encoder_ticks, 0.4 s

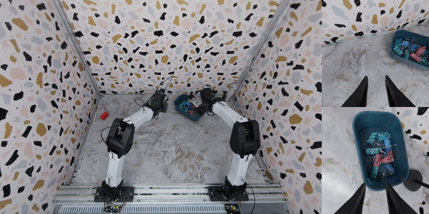R joints 12 114 93 -40 -1 -30, 483 -195 121, 47 12 -87, 61 -76 23, 40. L joints -29 121 95 -16 -7 -10, 518 46 136, 72 -24 -65, -27 -96 6, 39. Camera -123 74 891, 64 -2 -77, -1 -100 2
2186,3345,3112,1588,2038,1708,40,1716,3420,3126,1867,1963,1932,39

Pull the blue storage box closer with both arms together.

2220,3507,3385,1327,2029,1629,34,1696,3567,3375,1705,2017,1916,34
